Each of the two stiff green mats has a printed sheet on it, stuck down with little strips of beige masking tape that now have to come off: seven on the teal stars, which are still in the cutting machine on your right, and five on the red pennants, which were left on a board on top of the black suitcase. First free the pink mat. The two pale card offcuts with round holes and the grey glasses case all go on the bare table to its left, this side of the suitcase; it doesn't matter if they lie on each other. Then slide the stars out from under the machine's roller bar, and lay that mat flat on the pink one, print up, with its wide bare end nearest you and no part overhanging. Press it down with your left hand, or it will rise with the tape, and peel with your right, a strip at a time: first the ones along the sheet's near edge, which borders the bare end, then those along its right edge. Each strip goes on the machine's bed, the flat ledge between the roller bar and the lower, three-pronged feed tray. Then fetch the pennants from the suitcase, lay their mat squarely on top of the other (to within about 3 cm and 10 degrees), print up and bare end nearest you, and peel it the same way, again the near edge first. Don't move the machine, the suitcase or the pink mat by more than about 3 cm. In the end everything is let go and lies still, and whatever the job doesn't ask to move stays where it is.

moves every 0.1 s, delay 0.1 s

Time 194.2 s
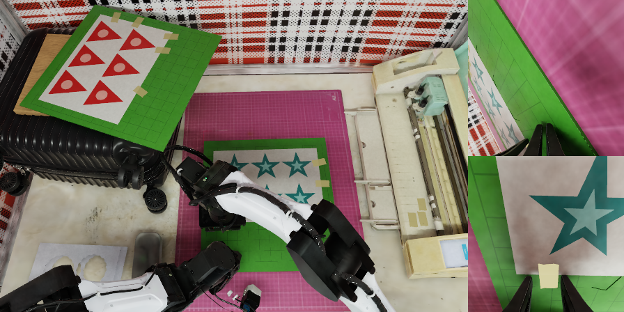C562 R485723321500600498600500505030 L494724303547575546445566448003

R506516499500499498487 L496505498
R506517498500499498491 L496505497
R505517498500499498488 L496505497
R505517497500499499491 L495505498
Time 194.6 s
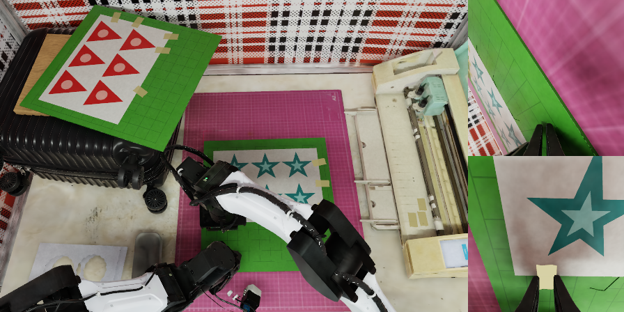C562 R486723321501600499600499505017 L494724303547575546445566448003

R505517497500499499492 L495505498
R505517497499499498492 L495505498
R504517498 L496505497
R504517498 L496505497
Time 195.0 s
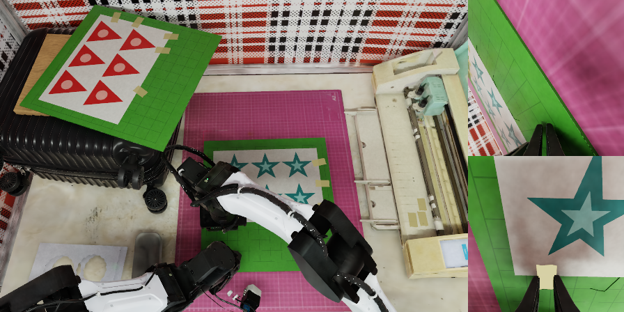C562 R486723321500600500600500505017 L494724303547575546445566448003

R504517498 L495505498
R504517497 L495505498
R504517498 L495505498
R504517498 L496505497
R503512498504499498490 L496505497
R502507499508499499490 L495505498
R502500500513499499490 L495505498
R502492504518500499490 L495505498
R504468504513500498490 L496505497
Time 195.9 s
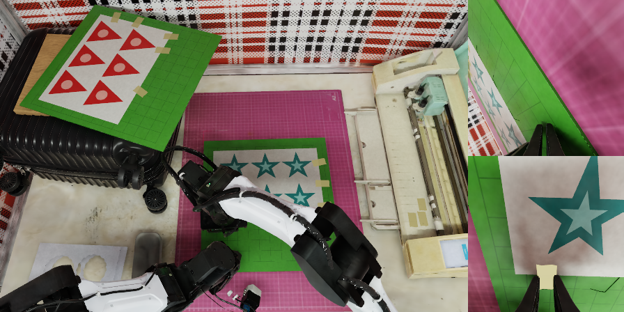C562 R486723321499600508600500505017 L494724303547575546445566448003

R507444503507500499490 L496505497
R531442504502501500490 L495505497
R554445505501501502490 L495505498
R579464504499501501490 L495505498
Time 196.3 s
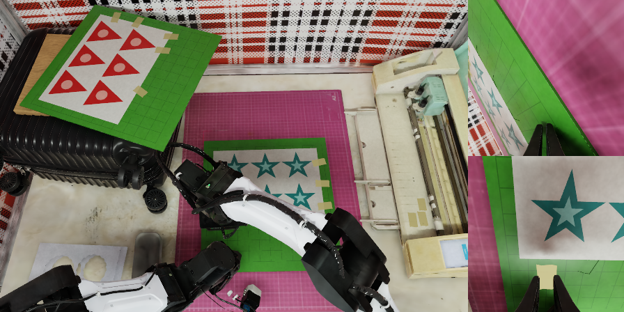C562 R489713322501599512600499505017 L494724303547575546445566448003

R588483502497500499490 L495505498
R583496499496498500490 L495505498
R577498500497496502490 L496505497
R573496502499495504490 L496505497
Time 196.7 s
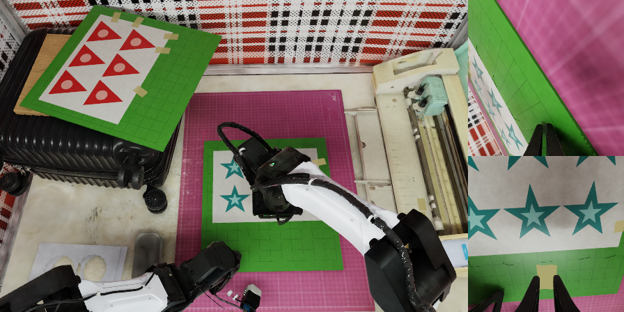C562 R520708324505600507600495497017 L494724303547575546445566448003

R572493506500494505490 L495505498
R572494506501494505490 L495505498
R572495505501493505490 L495505498
R573497503500493504490 L495505497
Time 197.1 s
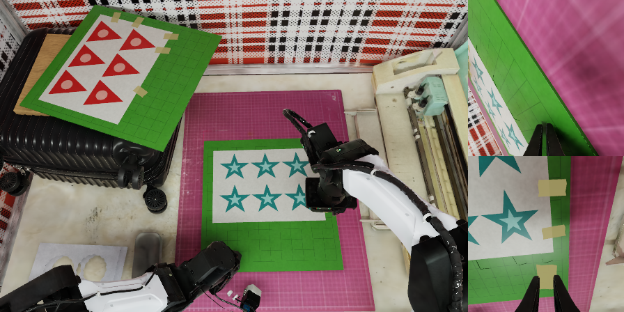C562 R547707326504600503600496493017 L494724303547575546445566448003

R572497504500492504490 L495505497
R572497504500492503490 L495505497
R572498502499491503490 L495505497
R565499502499491503490 L495505498
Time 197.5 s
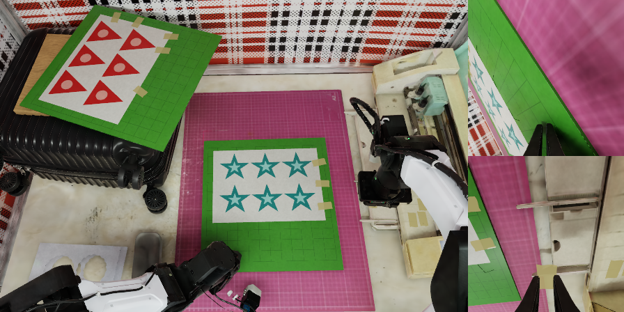C562 R575708328504600501599496490017 L494724303547575546445566448003

R558501505499491503490 L495505498
R535510503499491503490 L495505497
R516516502500491503490 L496505497
R501517501501492503490 L496505497
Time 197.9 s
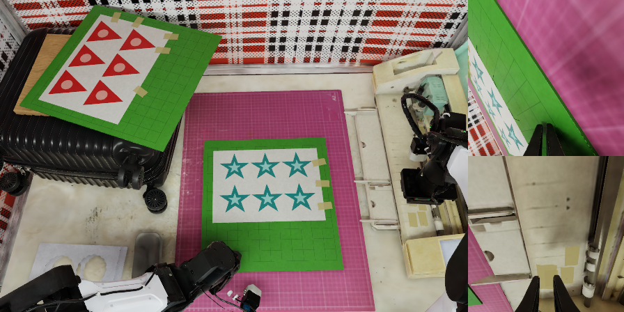C562 R595709329503600498600497491017 L494724303547575546445566448003

R496515503502494502490 L495505498
R494511502502496502514 L495505498
R493508503502497502510 L495505498
R493505502502497502507 L496505497
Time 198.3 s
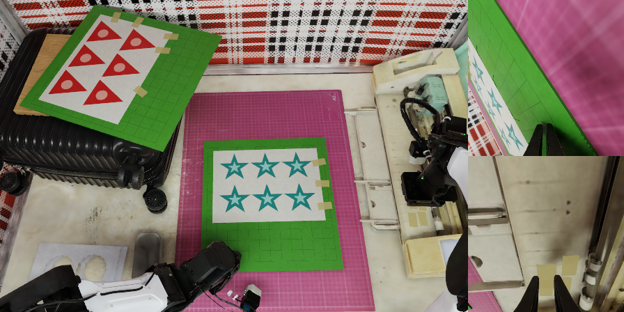C562 R596712329503600498600497495028 L494724303547575546445566448003

R493505501502497502500 L496505497
R494505500501497503500 L495505497
R494504500501497503500 L495505498
R494502501501498502500 L495505498
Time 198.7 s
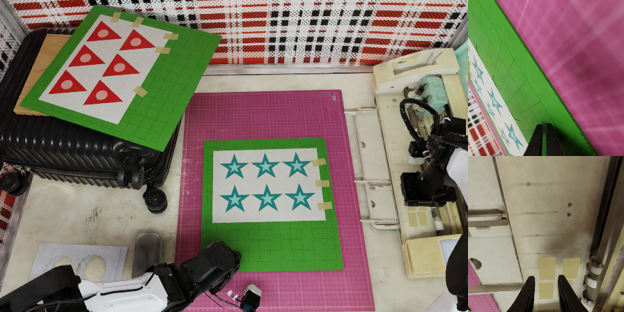C562 R596713329502600498600498496027 L494724303547575546445566448003

R495492501 L495505498
R497481500 L495505498
R496468500501497501500 L495505497
R495455501501495500500 L496505497
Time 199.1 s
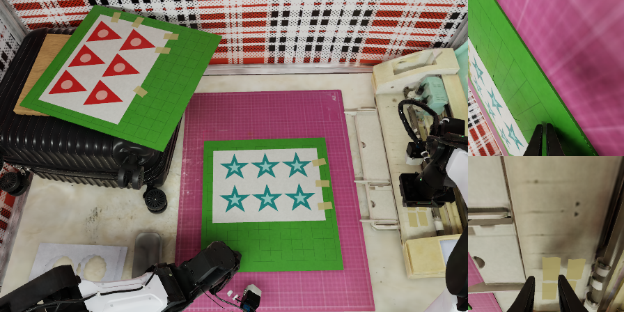C562 R595713329501600498600499497027 L494724303547575546445566448003

R478463503502478500504 L496505497
R462475501501461500500 L495505498
R448490497500447500507 L495505498
R445497496499441500505 L495505498
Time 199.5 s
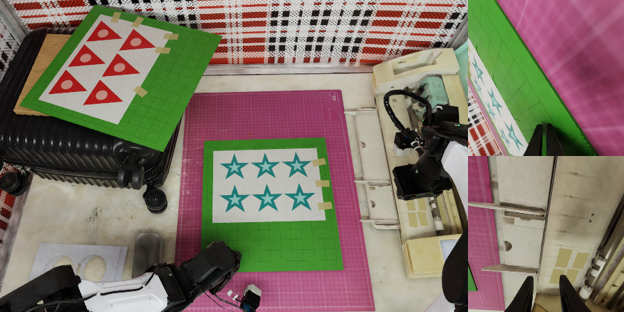C562 R587705332501600500598499521031 L494724303547575546445566448003

R446500496499439500507 L495505497
R448499500501438500500 L495505497
R448502503502437500506 L496505497
R449507503502436500500 L495505498
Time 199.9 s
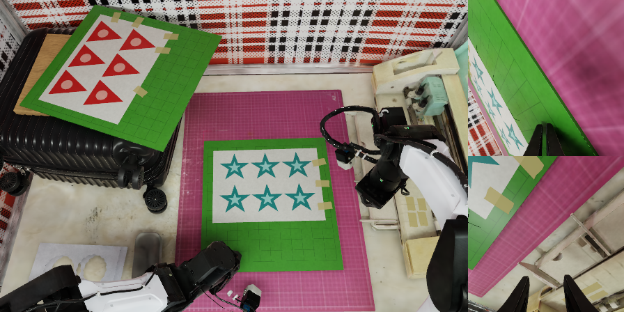C562 R566707331501600499561500579040 L494724303547575546445566448003

R454517503501441500500 L495505498
R459527503500446500500 L495505498
R470527502500458500500 L496505497
R479521503501468500500 L495505497
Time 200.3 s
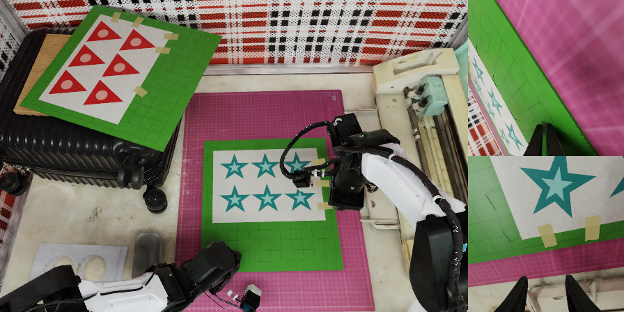C562 R551714331501600499508501600042 L494724303547575546445566448003

R489510504502481500500 L495505497
R495503504501490500500 L495505498
R500501502500495500500 L495505498
L495505498
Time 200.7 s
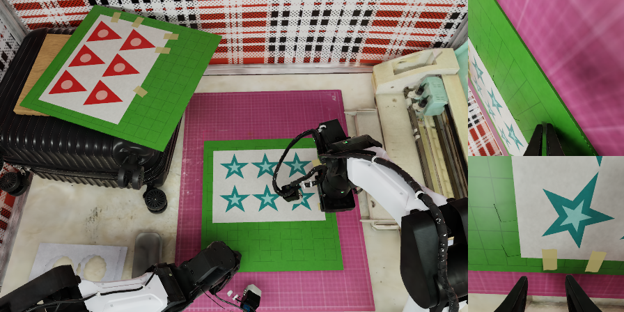C562 R547716332500600501493499600042 L494724303547575546445566448003

L495505497
L496505497
L496505497
L495505498
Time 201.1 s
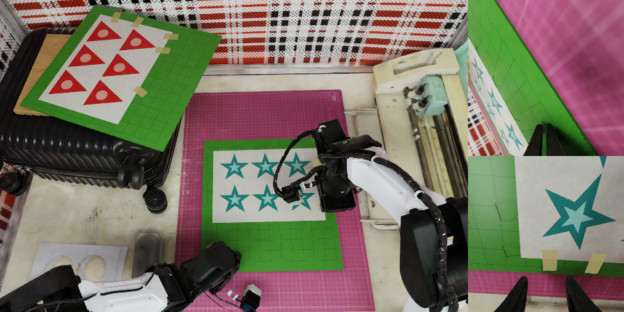C562 R547716332500600501491499600042 L494724303547575546445566448003

L495505498
L495505498
L496505497
R500506502 L496505497
R499513504 L495505497
R499516503 L495505498
R499516503 L495505498
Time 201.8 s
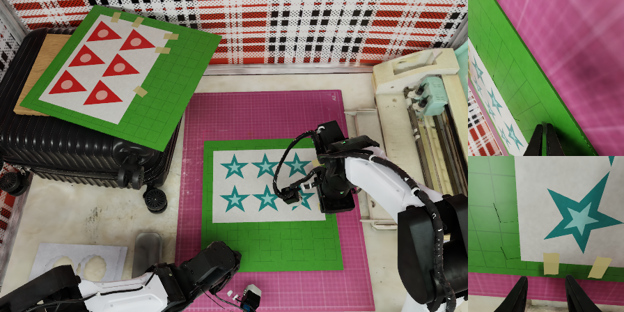C562 R548718332501600499491501600042 L494724303547575546445566448003

R500514502 L495505498
R501516499 L495505497
R501517498 L496505497
R501517498 L496505497
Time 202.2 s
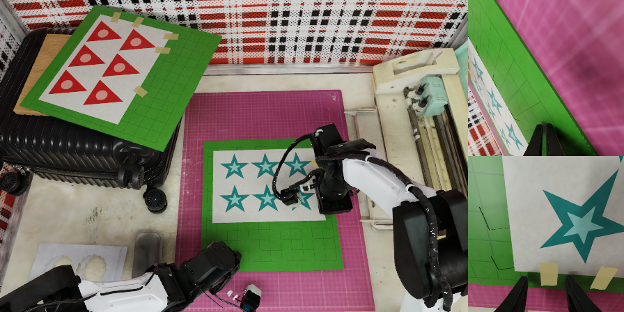C562 R547722332501600499490501600042 L494724303547575546445566448003

R500513499500500500489 L495505498
R501512500500500500489 L495505498
R501512498500500500485 L495505498
R501512495498500499491 L495505497
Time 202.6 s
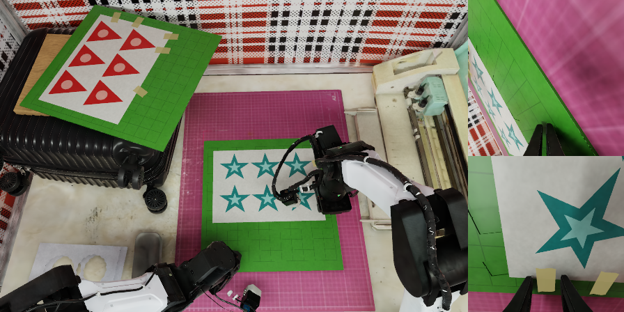C562 R547723333501600501490499600028 L494724303547575546445566448003

R501513494498500499487 L496505497
R502513494498500499491 L496505497
R502514494498500499489 L495505498
R502514494498500499491 L495505498
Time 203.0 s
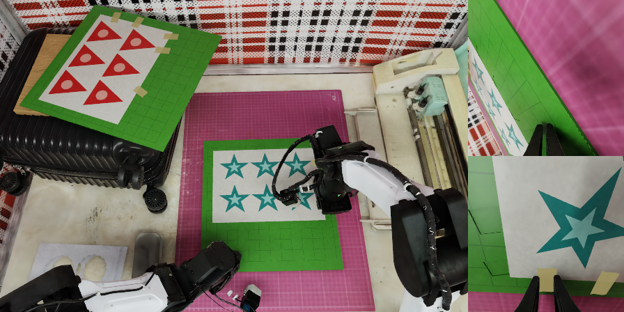C562 R547723333500600501490499600018 L494724303547575546446566448003

R502514494498500499492 L495505497
R502514494498500499492 L496505497
R502514494 L496505497
R502514494 L495505498
R502514494 L495505498
R501514494 L495505498
R502514494 L496505497
R502514494 L496505497
R501510495498500504490 L496505497
R500505497498500509490 L495505498
R499496498498500514490 L495505498
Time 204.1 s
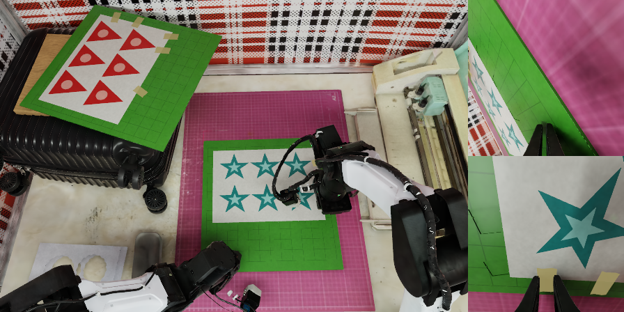C562 R547723333499600501490499600017 L494724303547575546445566448003

R498487499498500516490 L495505497
R500462501499502511490 L496505497
R503437502500503504490 L495505497
R523437520503521502490 L495505498
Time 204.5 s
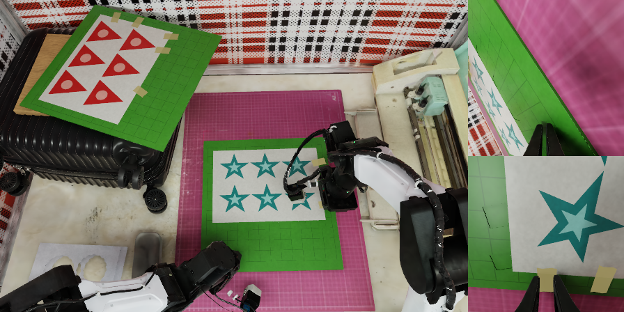C562 R548720334488599497492502600017 L494724303547575546446566448003

R543450532504539502490 L495505498
R564477538501555503490 L495505497
R570495541499562504490 L496505497
R566504546499564505490 L496505497
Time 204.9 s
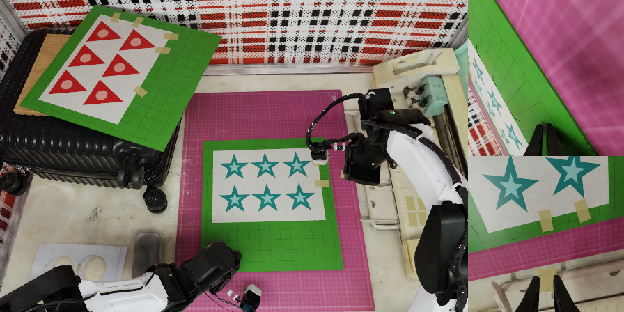C562 R565704348487599510536495593017 L494724303547575546446566448003

R564505549500565505490 L496505497
R564501553503567505490 L495505498
R566499555504568504490 L495505498
R564500551503565504490 L495505498
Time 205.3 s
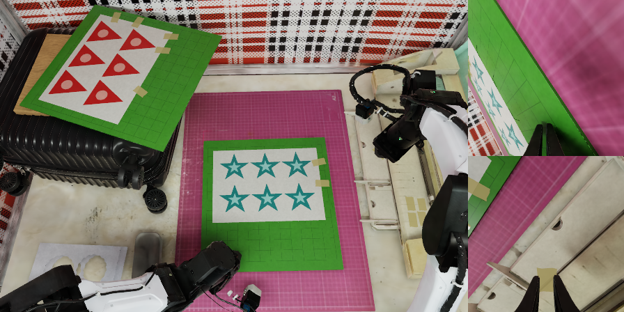C562 R586706365492598519585497553017 L494724303547575546446566448003

R560503546502561503490 L496505497
R542511529501546503490 L496505497
R526519514500532502490 L496505497
R511519502499518501490 L495505498
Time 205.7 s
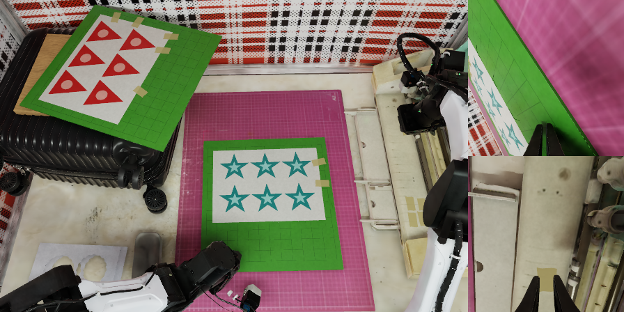C562 R601708377499597524599499510017 L494724303547575546446566448003

R506516502500511500490 L495505498
R505512503500506499514 L495505498
R505508504501504499510 L496505497
R505506505502503498507 L496505497
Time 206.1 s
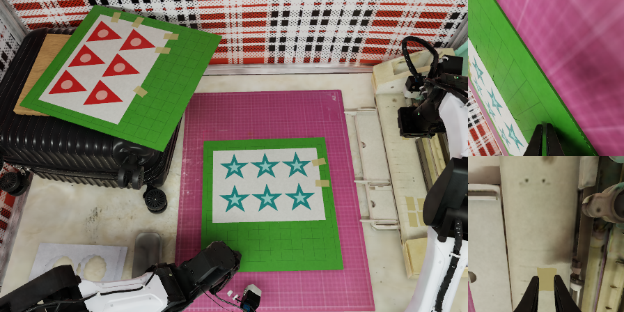C562 R601712376499598521600501501023 L494724303547575546446566448003

R505503505502503498500 L496505497
R505503505502503498500 L495505498
R505502505502503498500 L495505498
R504502504502502498500 L495505498
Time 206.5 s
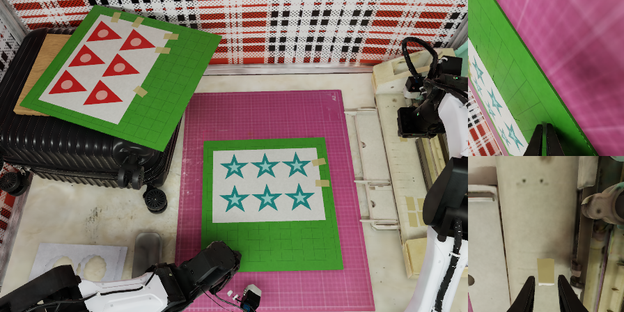C562 R602712377499598521600501499027 L494724303547575546446566448003

R503493502 L496505497
R502483501 L496505497
R499468500500499500500 L495505497
R496457499500497499500 L495505498
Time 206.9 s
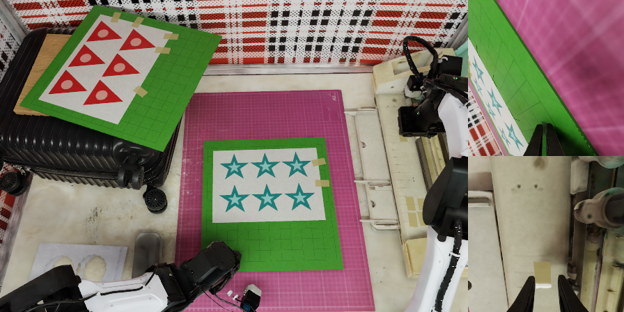C562 R603711378501597523600500498027 L494724303547575546446566448003

R474469484497480498504 L495505498
R451489468492463496500 L495505497
R432502455489449494507 L496505497
R423494460493440494505 L496505497
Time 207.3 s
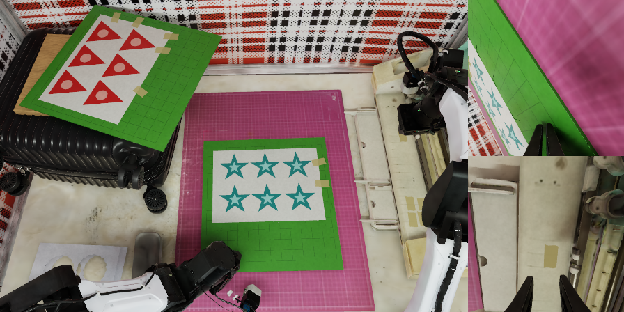C562 R597707373499599517599498515031 L494724303547575546446566448003

R425484467498437494507 L495505497
R431482470501436494505 L495505498
R434490468500436494506 L495505498
R435499466498437494500 L495505497
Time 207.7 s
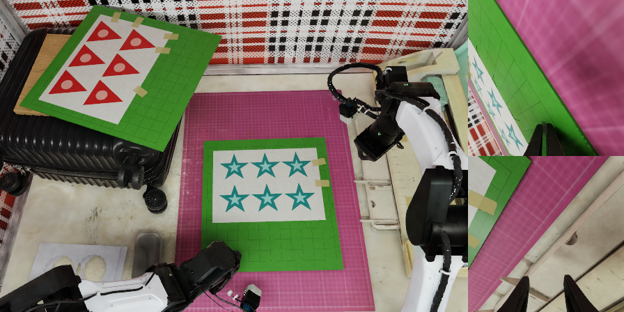C562 R569709359497600505567498575040 L494724303547575546446566448003

R443509470498444495500 L496505497
R452516474498451496500 L496505497
R468512482500463497500 L495505497
R479505490501473498500 L495505498
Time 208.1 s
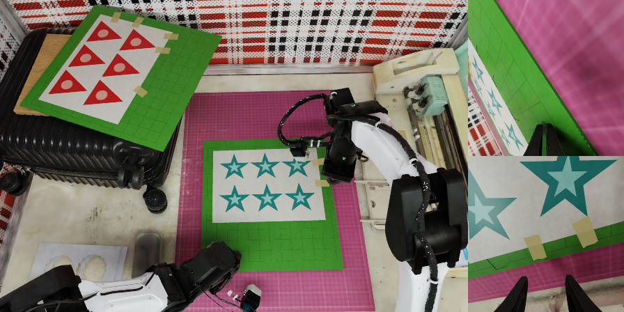C562 R552716349500600498525502597042 L494724303547575546446566448003

R490497498503483499500 L495505498
R495492500503490500500 L495505497
R498492499501494500500 L496505497
R498491498501496501500 L496505497
